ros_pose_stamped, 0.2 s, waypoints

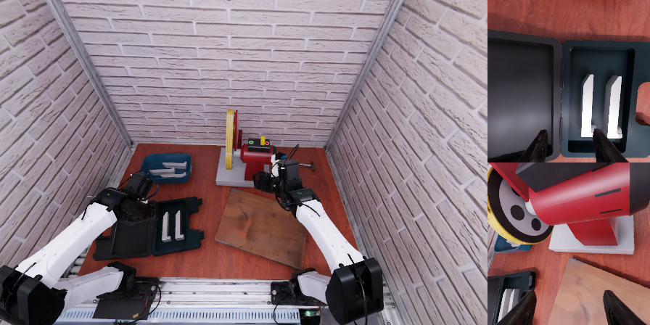R 350 -163 222, 68 44 -59, 14 -86 -49, 64. L 220 265 138, 31 6 -95, 24 -97 1, 44. Camera -132 -80 887, 65 -1 -76, 2 -100 3
right_pose: {position: {x: 0.3495, y: -0.1629, z: 0.2223}, orientation: {x: -0.891, y: 0.032, z: -0.371, w: 0.259}}
right_gripper: {position: 0.0636}
left_pose: {position: {x: 0.2205, y: 0.2652, z: 0.1378}, orientation: {x: -0.980, y: -0.123, z: -0.158, w: 0.012}}
left_gripper: {position: 0.0442}

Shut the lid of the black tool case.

right_pose: {position: {x: 0.3136, y: -0.1480, z: 0.2045}, orientation: {x: -0.889, y: 0.033, z: -0.334, w: 0.312}}
right_gripper: {position: 0.0623}
left_pose: {position: {x: 0.2083, y: 0.2981, z: 0.1389}, orientation: {x: -0.979, y: -0.111, z: -0.171, w: 0.023}}
